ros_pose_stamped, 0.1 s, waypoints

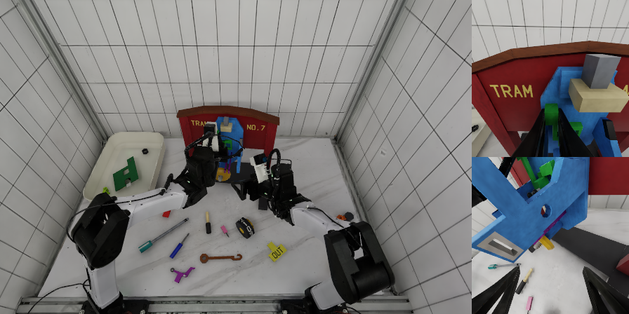R 381 -94 157, 61 69 -39, 59 -73 -35, 91. L 481 1 283, 99 -11 1, -11 -99 1, 17. Camera -120 -62 880, 64 0 -76, 0 -100 0
right_pose: {position: {x: 0.3812, y: -0.0943, z: 0.1571}, orientation: {x: -0.813, y: -0.186, z: -0.449, w: 0.321}}
right_gripper: {position: 0.0915}
left_pose: {position: {x: 0.4809, y: 0.0012, z: 0.2825}, orientation: {x: 0.704, y: -0.038, z: 0.708, w: 0.043}}
left_gripper: {position: 0.0174}

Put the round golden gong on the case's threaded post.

right_pose: {position: {x: 0.3815, y: -0.0944, z: 0.1580}, orientation: {x: -0.814, y: -0.185, z: -0.450, w: 0.318}}
right_gripper: {position: 0.0921}
left_pose: {position: {x: 0.4798, y: -0.0009, z: 0.2825}, orientation: {x: 0.704, y: -0.036, z: 0.709, w: 0.041}}
left_gripper: {position: 0.0000}
